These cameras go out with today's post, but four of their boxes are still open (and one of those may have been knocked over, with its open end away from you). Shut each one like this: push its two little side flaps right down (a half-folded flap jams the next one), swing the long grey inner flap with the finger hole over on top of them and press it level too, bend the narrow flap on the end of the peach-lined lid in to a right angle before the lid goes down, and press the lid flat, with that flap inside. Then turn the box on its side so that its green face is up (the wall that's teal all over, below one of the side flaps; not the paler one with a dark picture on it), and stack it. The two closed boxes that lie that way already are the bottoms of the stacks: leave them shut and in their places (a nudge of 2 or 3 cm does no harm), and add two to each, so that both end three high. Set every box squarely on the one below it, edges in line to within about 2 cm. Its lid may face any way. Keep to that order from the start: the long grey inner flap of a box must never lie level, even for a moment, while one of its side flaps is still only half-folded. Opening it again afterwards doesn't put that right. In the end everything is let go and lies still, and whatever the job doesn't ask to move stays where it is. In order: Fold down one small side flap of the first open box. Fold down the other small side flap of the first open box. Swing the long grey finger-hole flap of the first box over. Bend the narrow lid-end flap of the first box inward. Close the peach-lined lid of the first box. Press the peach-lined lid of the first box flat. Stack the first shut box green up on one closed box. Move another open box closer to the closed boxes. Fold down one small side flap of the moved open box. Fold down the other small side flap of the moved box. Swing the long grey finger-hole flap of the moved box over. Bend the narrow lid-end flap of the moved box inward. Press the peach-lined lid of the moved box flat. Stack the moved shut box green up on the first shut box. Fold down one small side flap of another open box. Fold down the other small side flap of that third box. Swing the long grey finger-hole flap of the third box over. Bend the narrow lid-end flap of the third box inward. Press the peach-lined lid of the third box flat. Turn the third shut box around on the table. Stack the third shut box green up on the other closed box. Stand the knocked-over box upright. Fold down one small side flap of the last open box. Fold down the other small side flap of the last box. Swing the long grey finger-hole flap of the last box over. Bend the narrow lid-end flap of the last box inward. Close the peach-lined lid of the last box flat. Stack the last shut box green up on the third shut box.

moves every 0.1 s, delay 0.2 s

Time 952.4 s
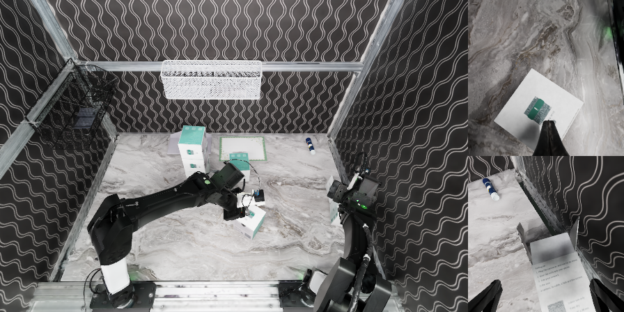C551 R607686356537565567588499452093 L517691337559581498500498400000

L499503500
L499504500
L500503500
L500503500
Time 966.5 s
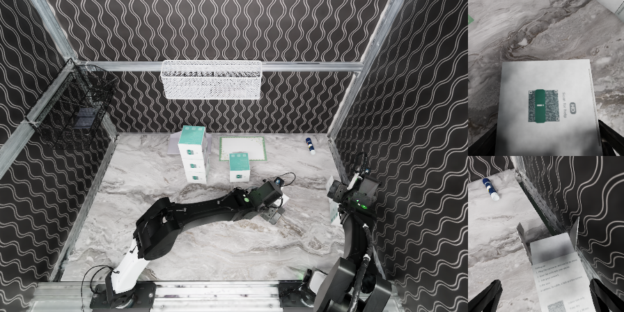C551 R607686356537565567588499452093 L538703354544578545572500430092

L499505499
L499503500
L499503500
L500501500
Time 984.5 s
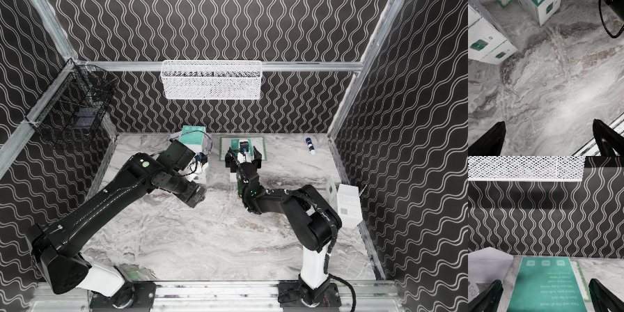C551 R510674399495501600600497505091 L468669348526592531577500436092

hold
hold
hold
hold
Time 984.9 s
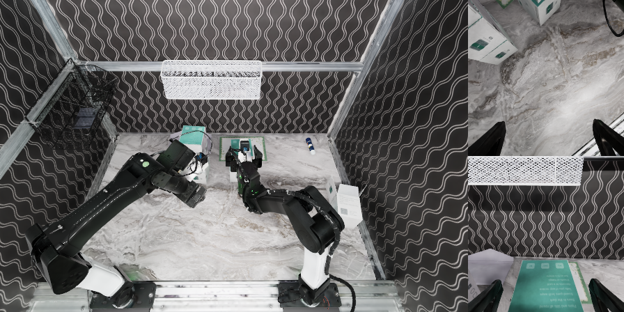C551 R510672398495501600600497505091 L468669348526592531577500436092

R514506497492501497500
R527511494484501495500
R544513488477502492500
R556518484472503490500
R560526480468503488500
R559533478466503487500
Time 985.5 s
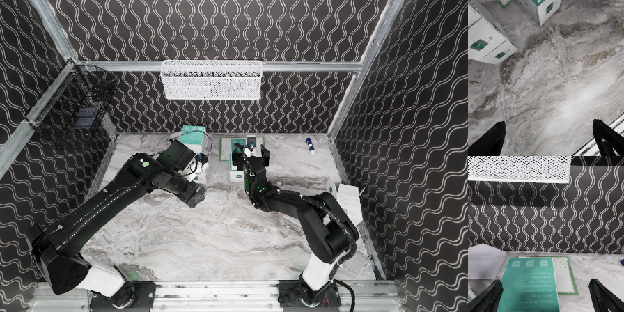C551 R519669397499511599600495502091 L468669348526592531577500436092

R559539474464503487500
R559538471463503487500
R559535468463503490500
R559533465463503492500
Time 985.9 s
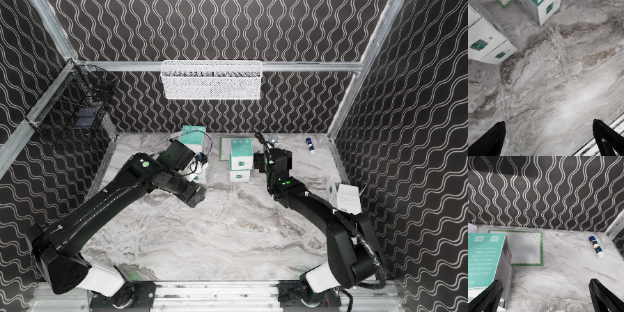C551 R540673391508538592599485497091 L468669348526592531577500436092

R558534461463504494500
R557536458462504495500
R555535454462505498500
R553533453462505500500
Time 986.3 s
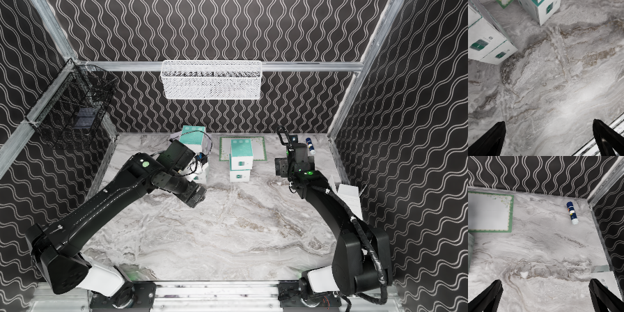C551 R562679383519564575597478493091 L468669348526592531577500436092

R551531451462505502500
R550532449461506504500
R548530447462506507500
R547527446464507509500
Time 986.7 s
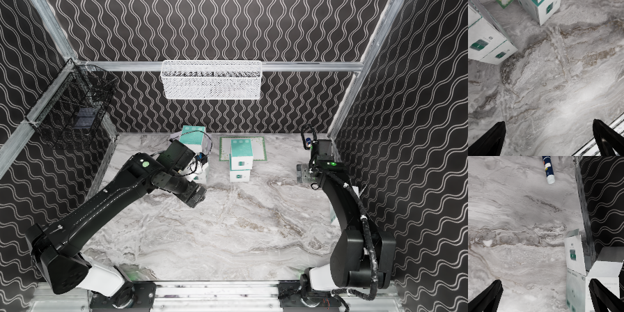C551 R582683371526582550596476488091 L468669348526592531577500436092

R542524450468506510500
R537522454471506511500
R529520464476504510500
R523517473481503509500
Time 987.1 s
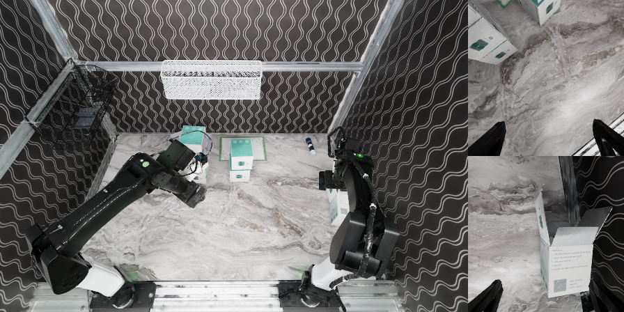C551 R600687359526594522596478481091 L468669348526592531577500436092

R513519484487500506500
R507522492492499505500
R501523493493498504500
R499524491493498505500
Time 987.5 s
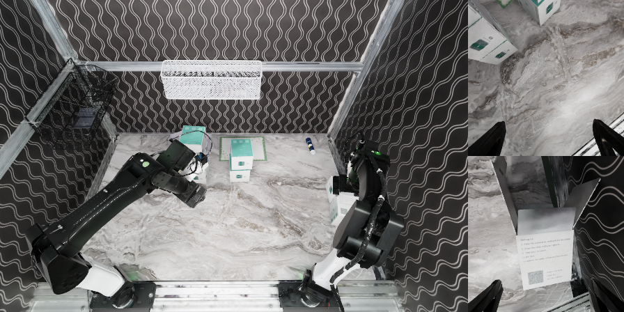C551 R610689353523597510595479477091 L468669348526592531577500436092

R497524490492498505500
R496521491492498505500
R496518493493498505500
R495518493493498505500
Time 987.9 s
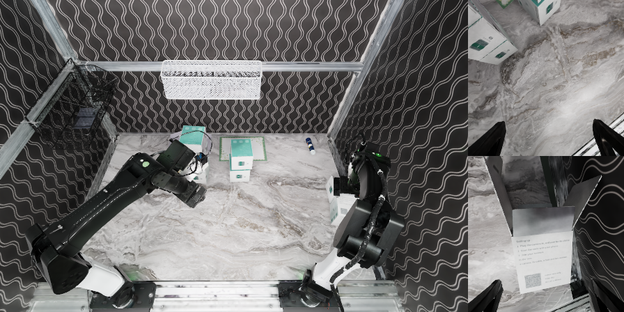C551 R611691353523597509595479476091 L468669348526592531577500436092

R495518492492498505500
R496518492492498505500
R496516492493498504500
R496510492495499503500
R496503494497499502500
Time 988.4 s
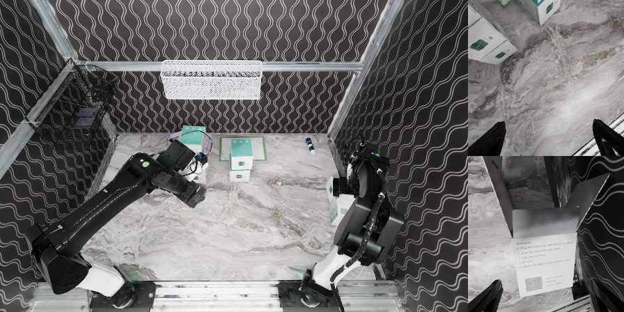C551 R611694352521597507596481478091 L468669348526592531577500436092

R498500497
R499500498
hold
hold
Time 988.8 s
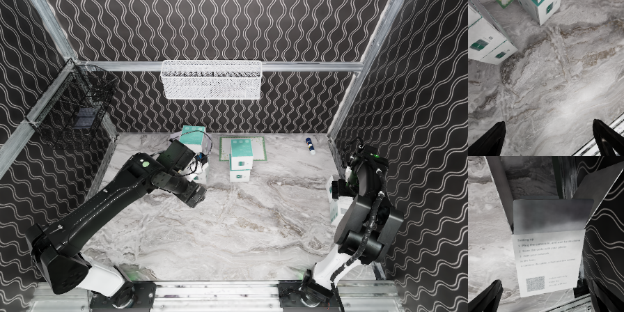C551 R610695351519598504596482480091 L468669348526592531577500436092

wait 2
R502504502
R504508503
R504513503
R504516502
R505514503
R507511504
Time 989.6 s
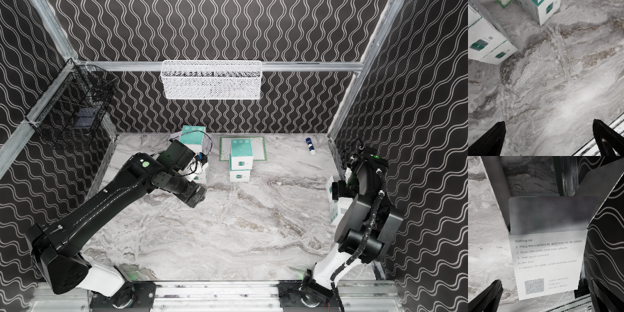C551 R610698350518598502596483480091 L468669348526592531577500436092

R509506504
R511504503
R509504503
R508505503
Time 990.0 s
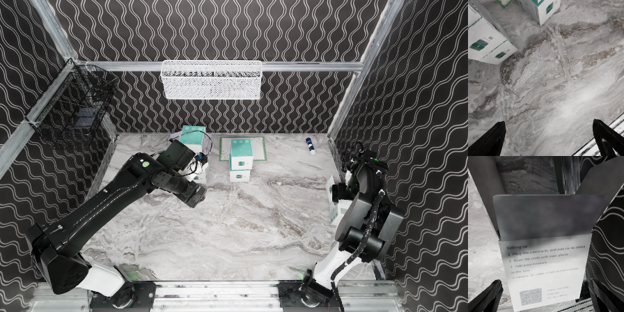C551 R612701350518598502596483479091 L468669348526592531577500436092

R505508504
R503511504502500500500
R503509503
R503509504503500502500
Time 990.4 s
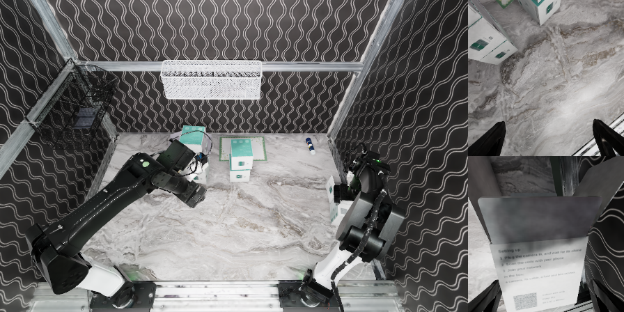C551 R613702350517598503597484480091 L468669348526592531577500436092

R503509504504500504500
R502509504504501505500
R501511505505501508500
R500511505505500511500
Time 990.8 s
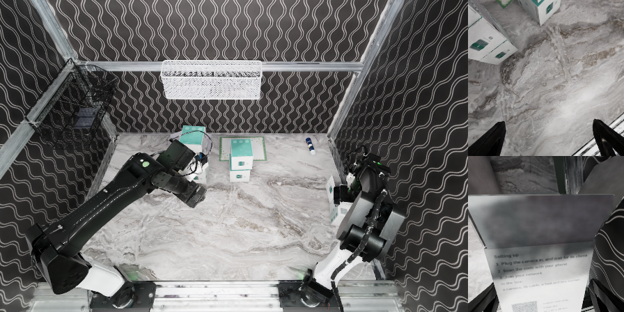C551 R613704350514599504597487479091 L468669348526592531577500436092

R501509505505500509500
R501505505504499505500
R501501506503499502500
R501500506
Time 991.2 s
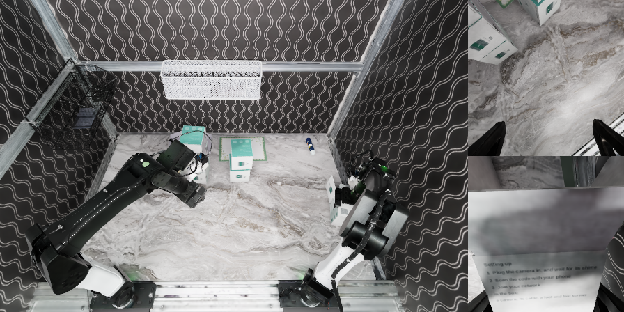C551 R613707349504600507597498477091 L468669348526592531577500436092

R501500505
R501499505
R502499505
R501499504
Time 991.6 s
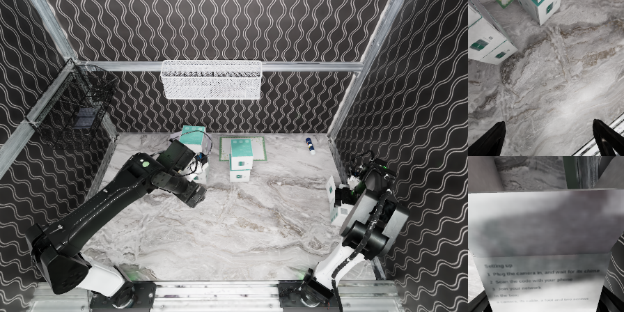C551 R613708350503600508597499477091 L468669348526592531577500436092

R501499503
R501498502
R501498502
R501498501
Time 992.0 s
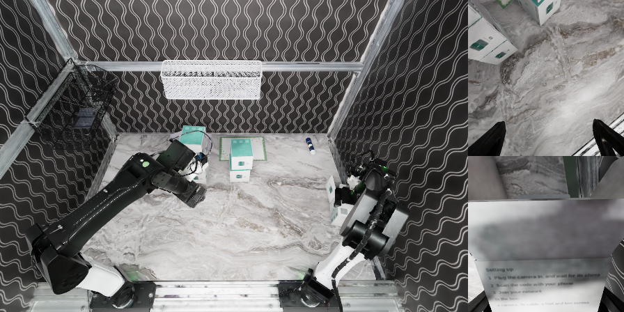C551 R613708350502600508597499477091 L468669348526592531577500436092

R501498501
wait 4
R500499500500500500495
R500498499500500500495
R501491501501500499490
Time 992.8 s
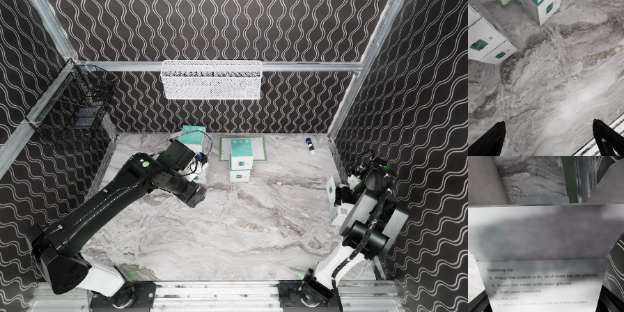C551 R613707351503600509597499477090 L468669348526592531577500436092

R503483502502500497490
R501474501502500497490
R500467498502500498490
R503460499503501496490
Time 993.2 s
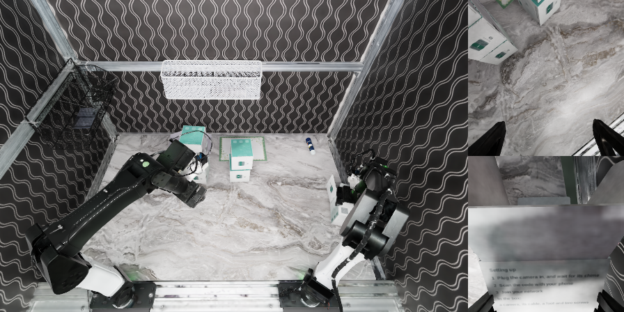C551 R614706351503599510597499478082 L468669348526592531577500436092

R507454502504502494495
R508449521514503482495
R509446539523504470495
R500442550532506464505
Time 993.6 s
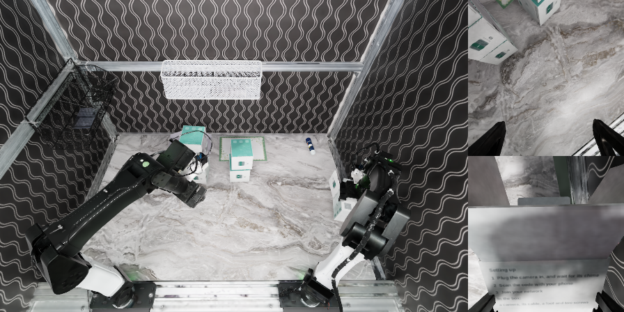C551 R615699353505599512597498477081 L468669348526592531577500436092

R493439558538507463500
R491441557542510466500
R494440555545513468500
R493443550547515472500
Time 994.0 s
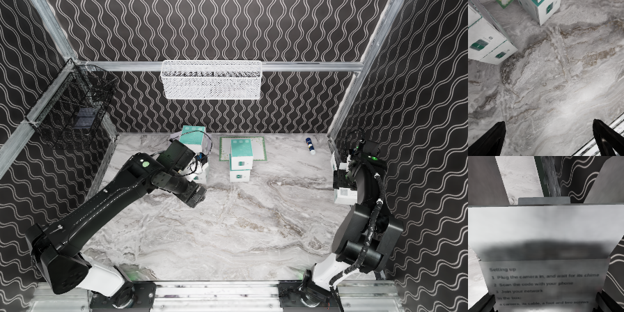C551 R610687365530589534594477476081 L468669348526592531577500436092

R491442547549516474500
R487447542550517478500
R484449538552518481500
R482451530553519485500
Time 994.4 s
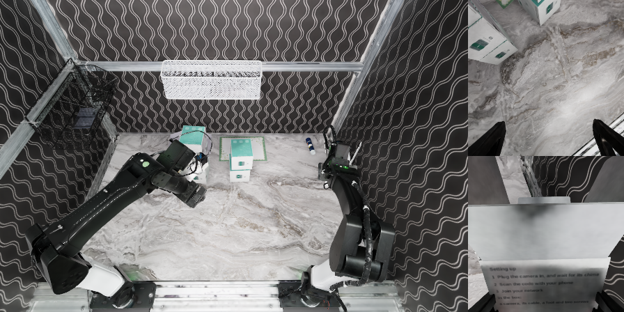C551 R602685377550568554587464465081 L468669348526592531577500436092

R480452523554519489500
R478458516554519494500
R475463509554518497500
R473468502553517502500
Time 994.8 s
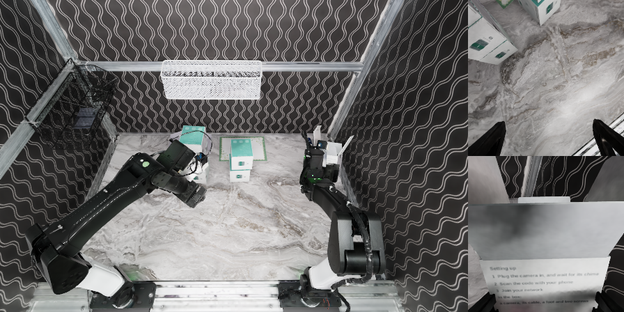C551 R592684386561541568579466449081 L468669348526592531577500436092

R472471497552516505500
R473476493548513508500
R473481491545511510500
R477485489538508510500
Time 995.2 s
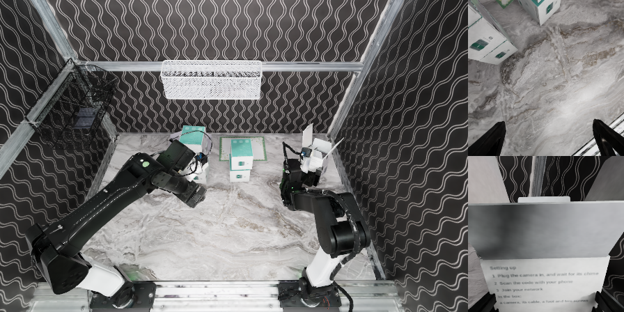C551 R580688390567518572574480436081 L468669348526592531577500436092

R481487489532506510500
R490492489525505509500
R498499490520505508500
R502506491516504507500
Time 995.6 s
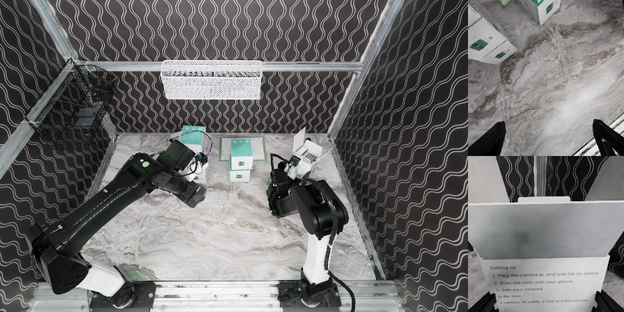C551 R571692390568505573573495432081 L468669348526592531577500436092

R502511492513504505500
R501510492511503505500
R501508493510503504500
R501507492507502503500
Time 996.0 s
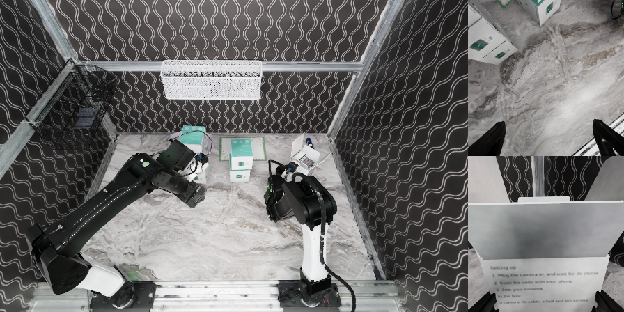C551 R570701390569504572573497431081 L468669348526592531577500436092

R501509492504502502500
R501506492503502501500
R501504491503502501500
R501503491502502501500
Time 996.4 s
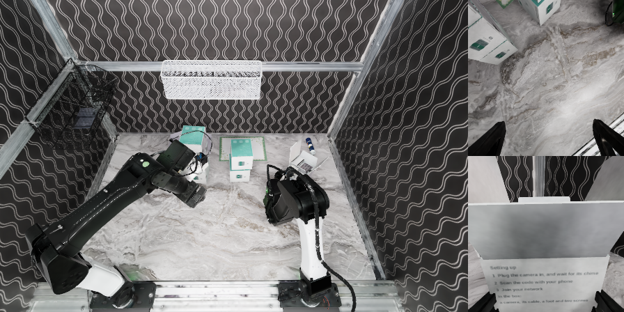C551 R571708389569506572573494431081 L468669348526592531577500436092

R501502492
R501502492
R501502492
R501502492
